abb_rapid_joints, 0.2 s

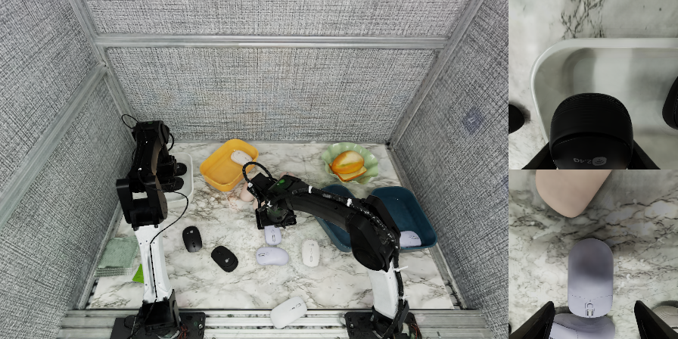R joints 48 119 95 -60 6 38, 298 -5 66, 14 1 -99, 14 -99 1, 75. L joints 9 140 137 -91 0 -92, 444 370 97, -8 -2 -100, 98 17 -8, 59. Camera -130 69 881, 63 -1 -77, 0 -100 1
T_ROB_R: MoveAbsJ [47.6,119.3,95.3,-59.8,5.7,38.3], vmax, fine, tool0;
T_ROB_R: g_MoveTo 75.4;
T_ROB_L: MoveAbsJ [8.7,140.1,136.7,-90.9,0.3,-91.5], vmax, fine, tool0;
T_ROB_L: g_MoveTo 59.4;

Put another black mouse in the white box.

T_ROB_R: MoveAbsJ [47.7,119.4,95.3,-59.2,6.0,38.4], vmax, fine, tool0;
T_ROB_R: g_MoveTo 76.1;
T_ROB_L: MoveAbsJ [8.9,140.1,136.6,-91.5,0.6,-91.9], vmax, fine, tool0;
T_ROB_L: g_MoveTo 38.8;
